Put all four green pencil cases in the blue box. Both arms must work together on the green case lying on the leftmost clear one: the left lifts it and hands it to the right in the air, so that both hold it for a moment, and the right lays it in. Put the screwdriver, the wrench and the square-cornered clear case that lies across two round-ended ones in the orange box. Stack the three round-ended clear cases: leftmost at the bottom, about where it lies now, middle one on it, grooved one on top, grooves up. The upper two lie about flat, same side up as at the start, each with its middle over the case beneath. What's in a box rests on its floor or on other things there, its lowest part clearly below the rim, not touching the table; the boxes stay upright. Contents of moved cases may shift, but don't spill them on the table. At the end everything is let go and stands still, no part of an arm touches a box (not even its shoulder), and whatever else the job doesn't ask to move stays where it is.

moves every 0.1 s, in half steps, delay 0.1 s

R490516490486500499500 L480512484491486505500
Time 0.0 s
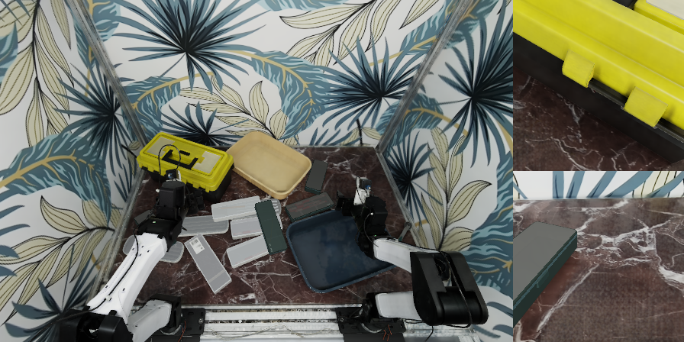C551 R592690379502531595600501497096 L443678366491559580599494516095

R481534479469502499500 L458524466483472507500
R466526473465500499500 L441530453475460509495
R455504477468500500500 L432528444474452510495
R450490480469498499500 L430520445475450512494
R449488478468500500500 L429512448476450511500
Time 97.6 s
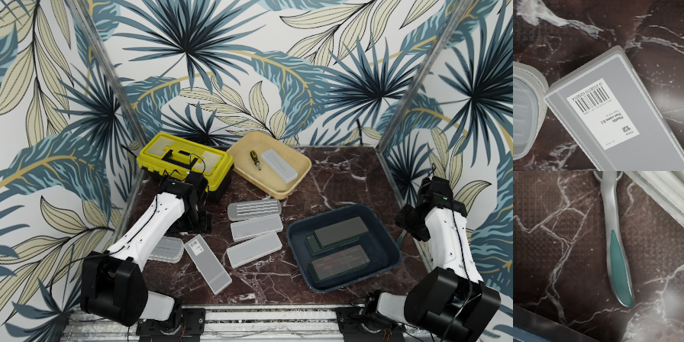C551 R628688339525594523567500426037 L452692336492600503599508506090

R527526528510486494500 L570508514490556503500
R525524525509488495500 L566508516490556503500
R522524522509490495500 L564510519490556503500
R520522523507492496500 L562510520490556503500
R517522522508492498500 L557510523490556503500
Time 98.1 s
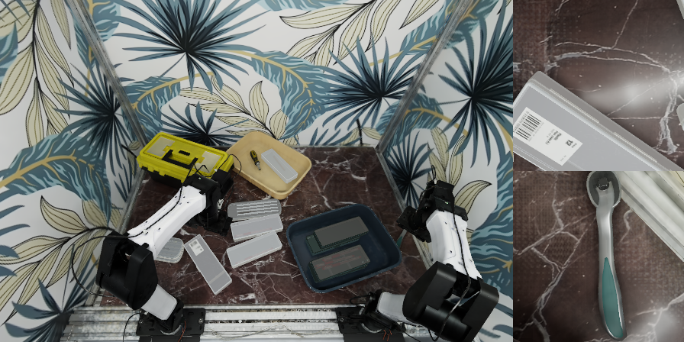C551 R632691341526593526571500430037 L466692339491600502595509471090

R517522522508492498500 L554510527490558503500
R516524516508492498500 L549512530489558504500
R515524514506494499500 L545514532488560502500
R512520514506496499500 L540514535488560502500
R509516516506496499500 L537514537486562503500
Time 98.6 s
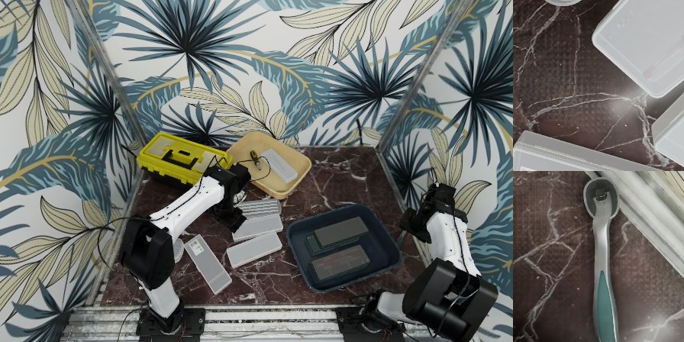C551 R635693341527592528573500432037 L477692347490599502577509437090

R506514515504496500500 L533514539486562503500
R505514513 L532516541484564504500
R505512513 L524518544483562503500
R505512513 L521518546483562503500
R503510510 L515518542483556503500
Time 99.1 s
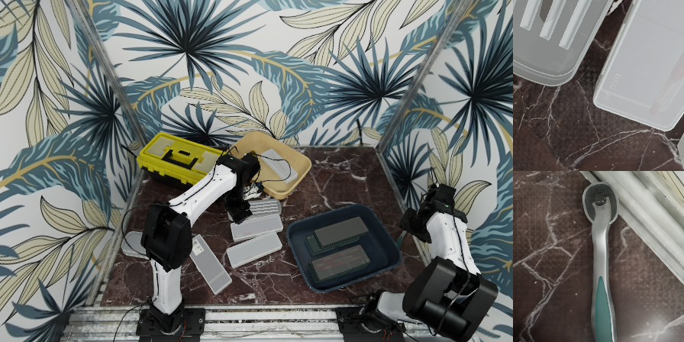C551 R635694342527592528573500432037 L482692356490599502553507415090

R501506506 L507520542483550503500
R500502504 L502520536485540502500
L500520532486534503500
L501520527488528502500
L502520524489524501500
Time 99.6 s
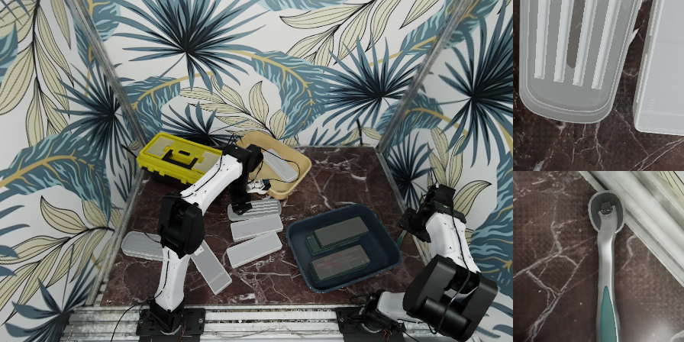C551 R636695343527591530574501433037 L485692366489599501528504404090

L501522513491516500500
L497524511489514501500
L500524512489512501500
L500524516488514500500
L499524514488514500500
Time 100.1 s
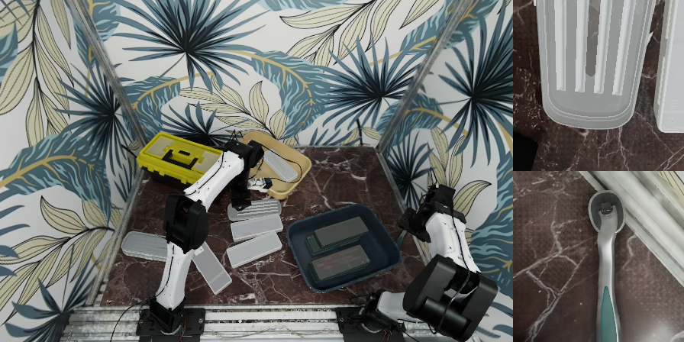C551 R636695343527591530574501433037 L485692370488599501519504402090

L498524513488512500500
L498524513489512501500
L499524507489508501500
L498526501489506501500
L498524497489502501500
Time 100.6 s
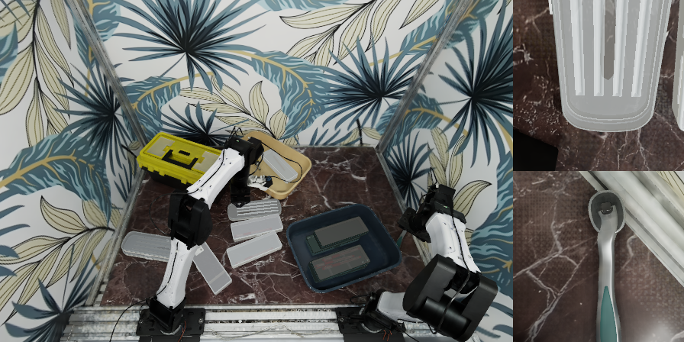C551 R636695343527591530574501433037 L485692373488599501512503401090

L498524497490502499500
L499524498490500499500
L500524500490500499500
L502522499493500499500
L503514498
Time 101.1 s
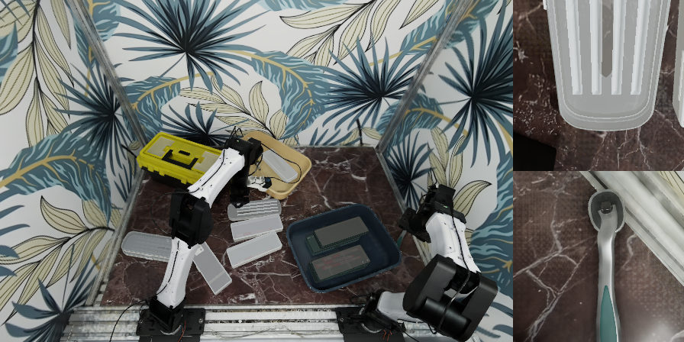C551 R636695343527592530574501433037 L484694373487599499511500401090

L504504495
L505502497
L503502498
hold
hold
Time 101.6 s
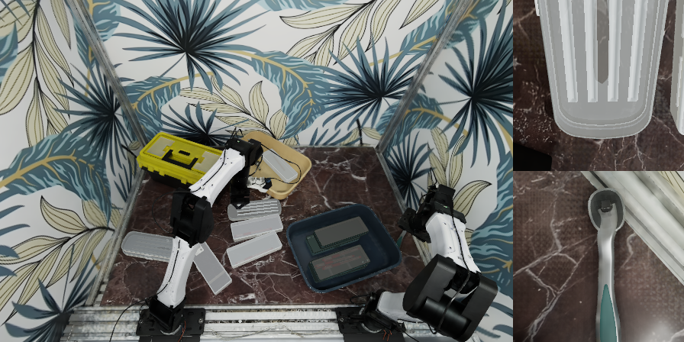C551 R636695343526592530574501433037 L484695373488599497511499401090

hold
hold
hold
hold
hold
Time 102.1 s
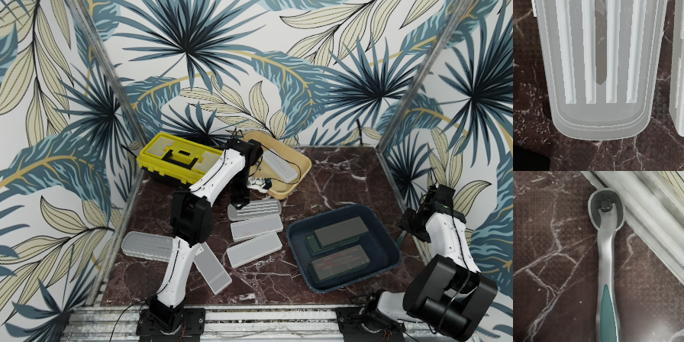C551 R636695343526592530574501433037 L484695373488599497511498401090

hold
R517512522511496503500 L505524509505500497500
R532524544523490508500 L509552520510500494500
R543542547523492508500 L506564515510500494500
R544546546522492506500 L505554518512500493500
R534542540517494502500 L505532518514500492500
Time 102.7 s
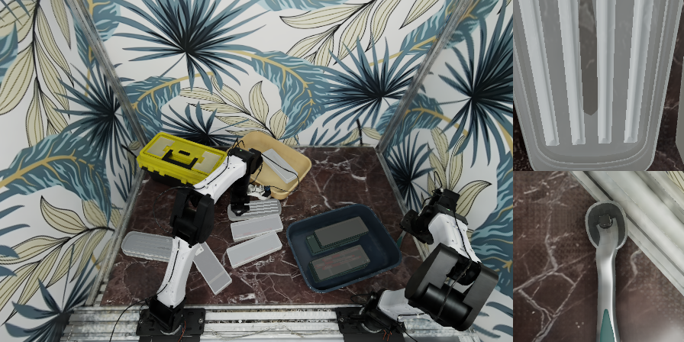C551 R639702345521592534574508433037 L484707371486599493511495401090

R528538533514494501500 L505520518513500495500
R518532524512496498500 L504512516511500496500
R514528520510498497500 L502510512510500497500
R509524516507498496500 L499508510508500498500
R509520516507498496500 L498506508506500499500
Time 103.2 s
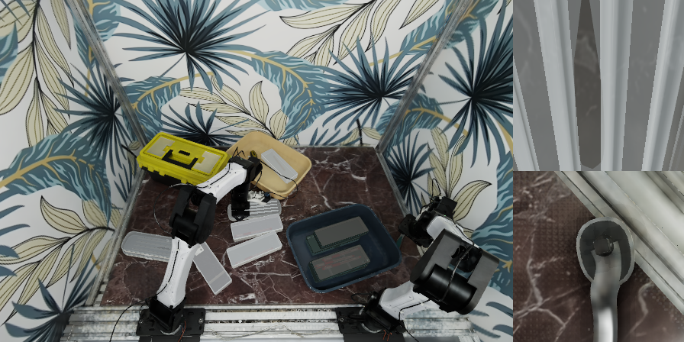C551 R642712348517591537574512434037 L484716371487599495511496401090

R508516514505498497500 L499502510506500499500
R505514513505498497500 L499502510506500499500
R505512513505498497500 L499504510
R503512514505498497500 L498506508
R503510514505498497500 L497508506
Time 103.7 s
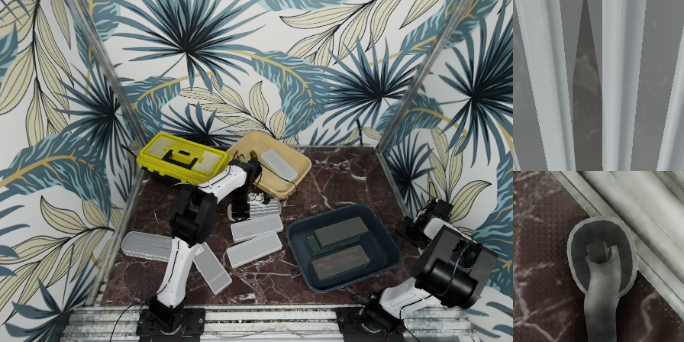C551 R642717348517591537574512434037 L484719372488599496511498401090

R504510516505498497500 L496510505501500502500
R504510511 L496506505
R501512511503500498500 L496500505
R500508509 L496500505
R503502510 L496500505
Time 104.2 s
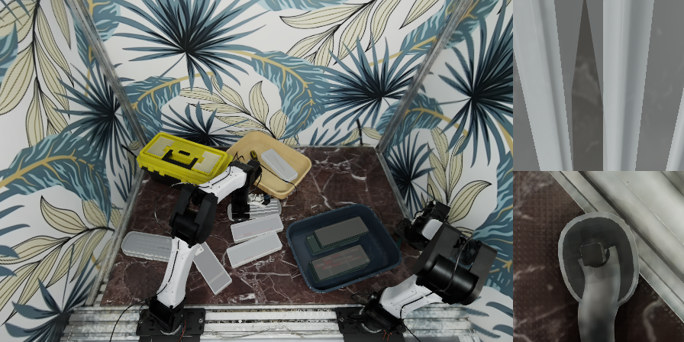C551 R642719348517591537574512434037 L484720371488599496511498401090

R503500510 L496500505
R502500508 L496502505
R502500508 L496500505
R501500506 L496500505
R501500506 L496500505
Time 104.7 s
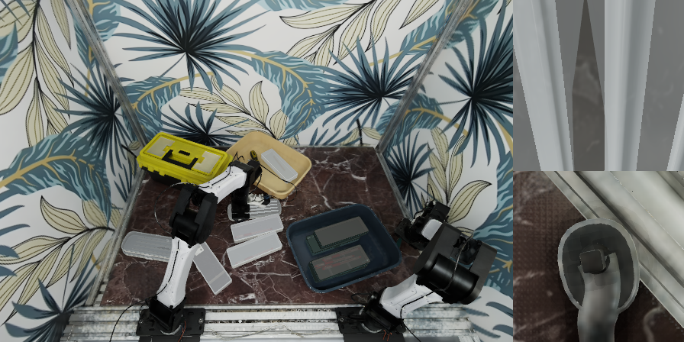C551 R643719348518591537574512434037 L484720371488599497511498401090

R498500505 L497500504
R497500504
hold
hold
hold
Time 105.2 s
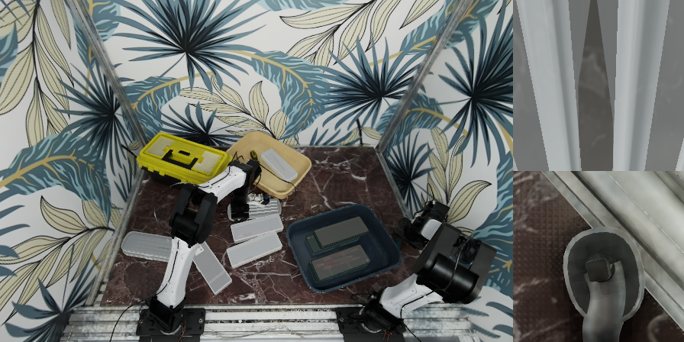C551 R643719349518591538574513434037 L484720372487599497511498401090

hold
R500500500498500501463 L503502501500500500460
R500500500498500501463 L502502499500500500460
R500500500498498501485 L502502499500500500476
R501500497498500501487 L502502499500500500476
R500500500500500500487 L502502499500500500476
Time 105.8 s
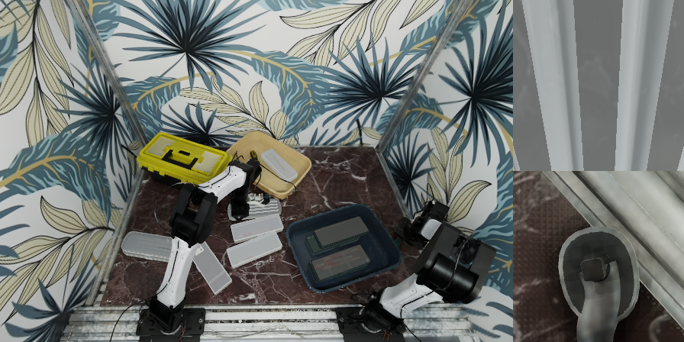C551 R643720349518591538574513434014 L484720372487599497511499401072

R500500500500500500487
R500500500
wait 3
R491484489494500506490 L494492494
R484468479489500509490 L487480489498500501490
R485440481491498508490 L481472487
R490416490497496504490 L476462486
R496396518505490497490 L471452484
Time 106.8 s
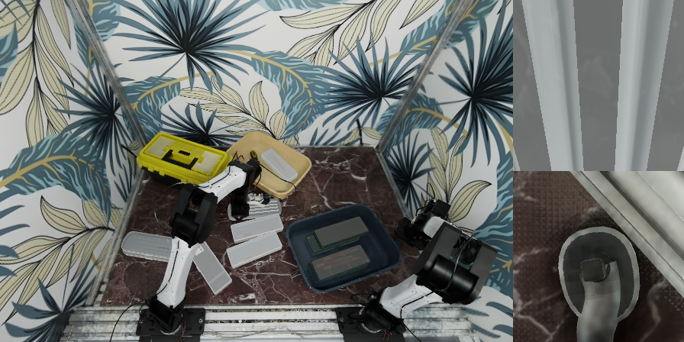C551 R640717346513594532573512433014 L484720372487599497511498401073

R503392542512482493490 L468442484
R498404561515472494490 L471436482
R488418569515466494490 L476432481
R480432575513462495490 L484432479501500497490
R478444579511460496490 L487434477501498497490
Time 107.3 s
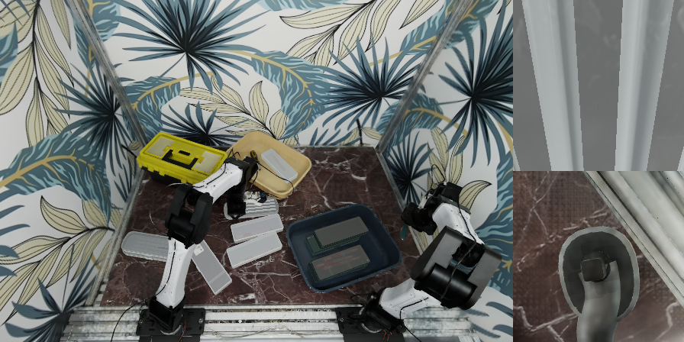C551 R641701355511592538581513443014 L480715371487599496511497401073

R471450578511460499490 L494434473503492494490
R466450579512460498490 L500434472508488489490
R459448578512460498490 L505430460514478483490
R454448577513462495490 L511432446515468478490
R447450573513464495490 L510438437520458475490
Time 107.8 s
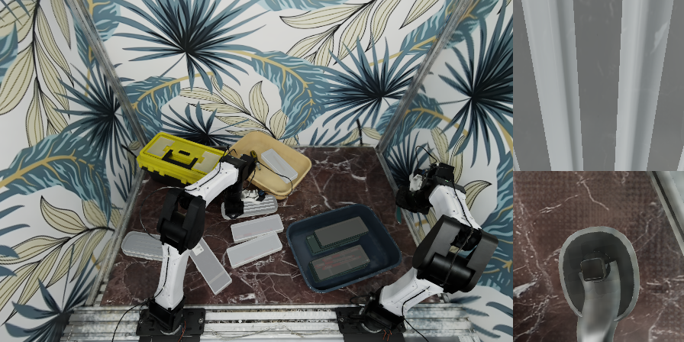C551 R635695370502591542592515464014 L479708366489599497517499401073

R443452566513466495490 L512442436524452473490
R440454564514470497490 L509452435524448473490
R438456560514472497490 L505456440526446474490
R434456558514474497490 L499462445526444476490
R431456557514474497490 L495464446525444479490
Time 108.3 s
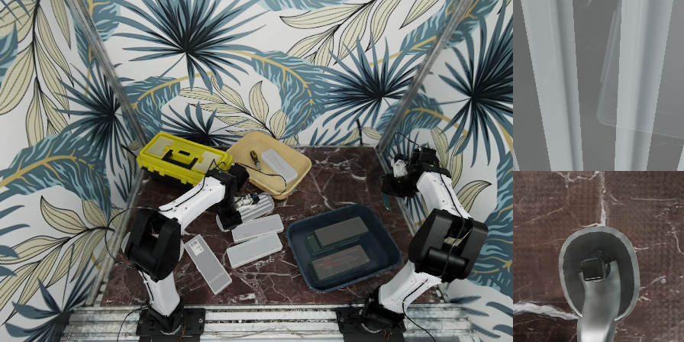C551 R621689383494589545598514485014 L477700350499600508546507412073

R430456555515476498490 L492466449524442482490
R429458554515478498490 L486468451523440485490
R428460552515478498490 L479468454524440489490
R425460551515480498490 L474470457523438492490
R425460551515480498490 L470470462521438493490
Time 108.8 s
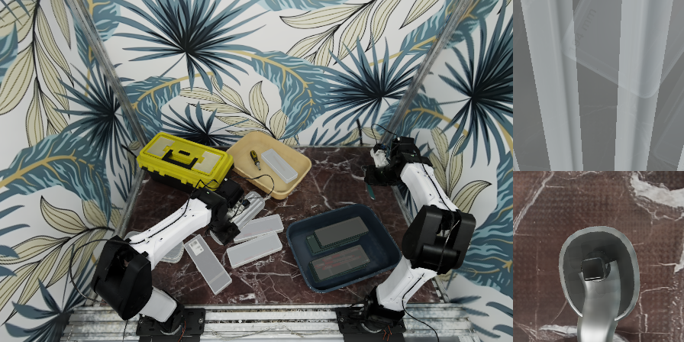C551 R607686390488588546599514500014 L475697339501599517570512429073

R426460548515482498490 L467472461518438495490
R426462548515484498490 L461474463516438496490
R428462547515486498490 L457478460515438498490
R428464547515486498490 L453480462512436500490
R428464547515486498490 L452480463510436501490
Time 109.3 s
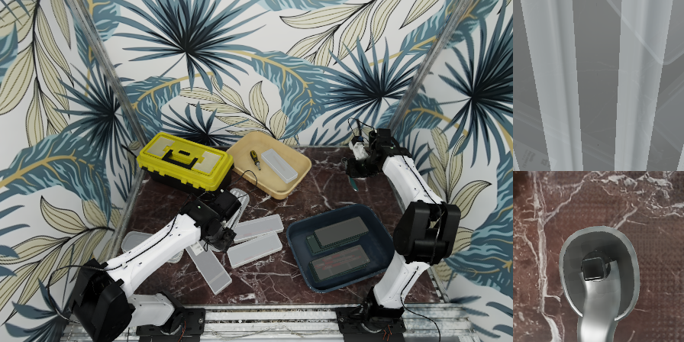C551 R590684398481586547598513515014 L470693332496597525590514458073

R427466546513486499490 L450482468507438501490
R427466546513486499490 L449484471507438501490
R426468544514488501490 L449486474505440502490
R425470542514488501490 L447488475504440500490
R425470542514486501490 L447490479502440499490
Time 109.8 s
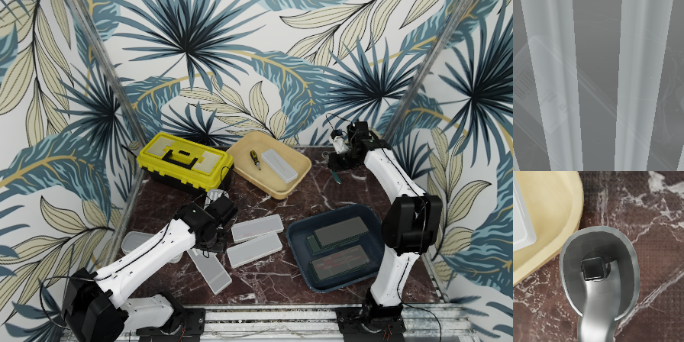C551 R574683404476585546595512527014 L465691327488597523599515491073

R424470545514486501490 L445490483502440499490
R423472543514486501490 L447492486499442498490
R421474540514486501490 L448492490498444497490
R420476538514484501490 L450494493496444493490
R419478536513484502490 L454494496495444491490
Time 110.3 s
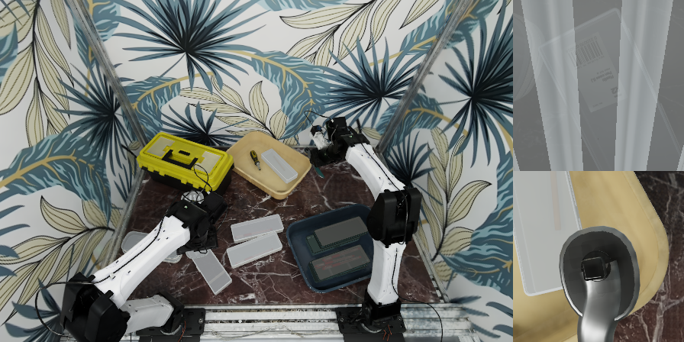C551 R555683411470584545591512539014 L455691326481597514595514529073

R421482535513482502490 L458496498496446489490
R420484533511482503490 L462496501495448487490
R419490527511478503490 L463498503497448486490
R415492525511476503490 L464498504496448484490
R413500517509470504490 L464500506496448484490
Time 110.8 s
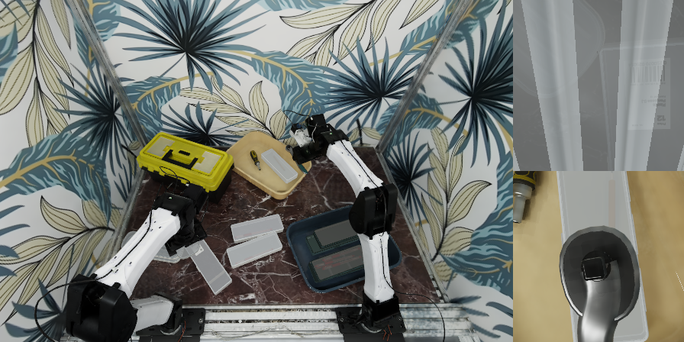C551 R541685416465583543587511549014 L447692327484599504581511557073

R412504515508466507490 L464500509497450483490
R419514507508464507490 L466502512499450482490
R426524498506462506490 L465504515501450481490
R440534488505462504490 L467504519503450480490
R451538486505462504490 L466506521504450479490
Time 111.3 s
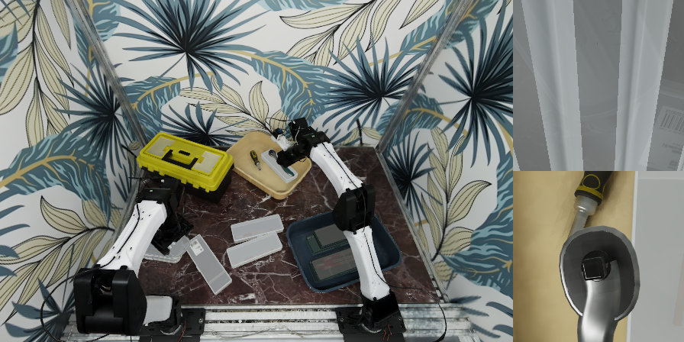C551 R526693417457583535576512564014 L438695329495600494558508581073

R464540486504468503490 L466508526507450480490
R472544491504474503490 L465510527509452479490
R478546498504480503490 L466512526511456482490
R482544501505486504490 L468516525510458485490
R483534507506490506490 L478518517509470491490
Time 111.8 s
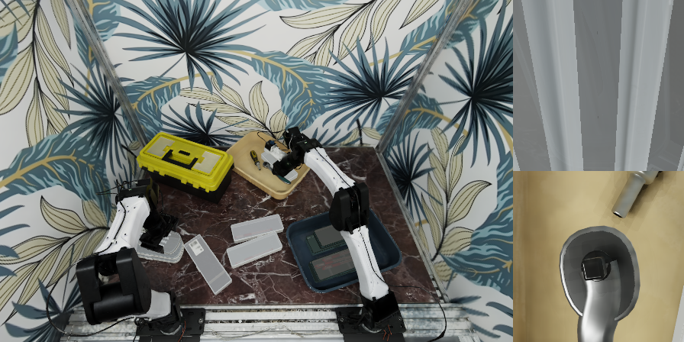C551 R522706412455586523566514574014 L429699333509600496528501596073

R483524510506492506490 L484524509505478493490
R481506515509494509490 L493524499503486496490
R481504515509494509490 L497524495501492497490
R484504512507494508490 L500522496
R483504510507494508490 L499520494
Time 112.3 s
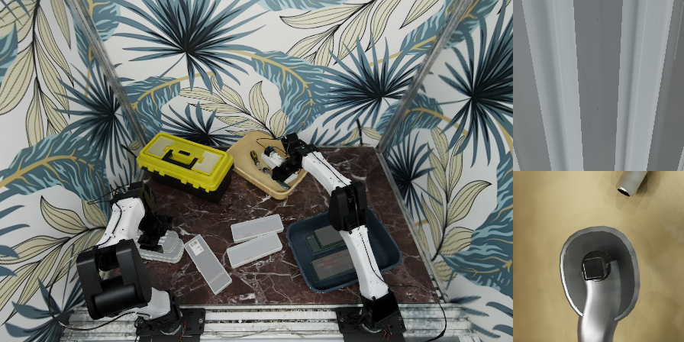C551 R522712412456587522565514575014 L427704335512599498520499598073

R484506509507494508490 L501518493
R485506511507496508490 L501516493
R486508508507496508490 L501516493498496501490
R486506508506496506490 L501516490
R485502506506496506490 L502512487
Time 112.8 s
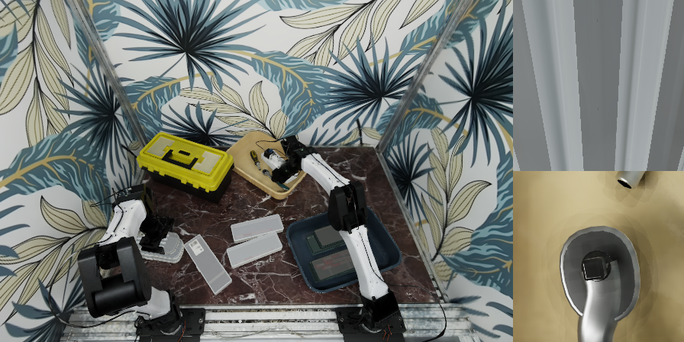C551 R522715412456587521565515575014 L427707335512599499520499598073

R484492509507496508490 L502508487
R485488511507496508490 L501502490
R486490508507496508490 L500500491
R486490508507496508490 L500500491
R486490508507496508490 L501500490
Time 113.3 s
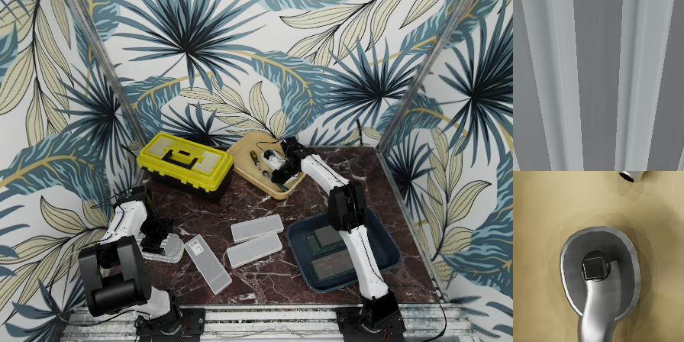C551 R522717412456587521565515575014 L427708335512599498519499598073

R488486507506496506490 L500500491
R490486506505496504490 L499498494
R493488504 L498496497
R496490505 L499496498
R498490505 L499496498
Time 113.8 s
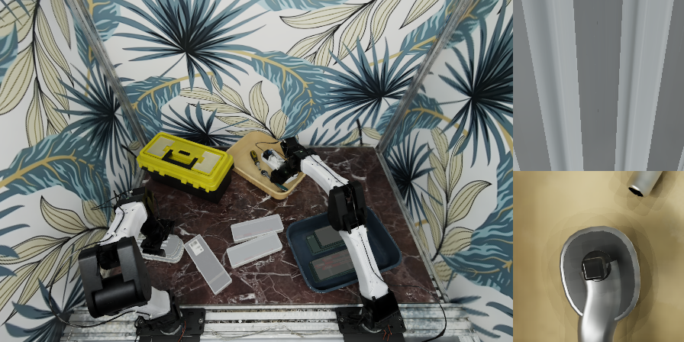C551 R521716412453586521563515576014 L428708334512599498518500598073

R500492504
R500496504
hold
hold
R503504498
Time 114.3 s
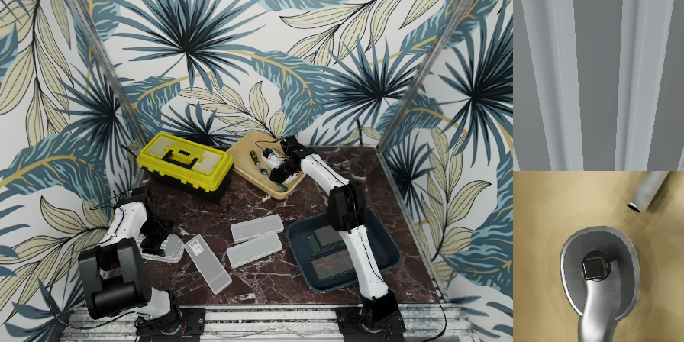C551 R520714413452585523562514577014 L427708334512599498518499598073

R503508496
R503508496
R503508496
R503506496
R503506496
R503504496
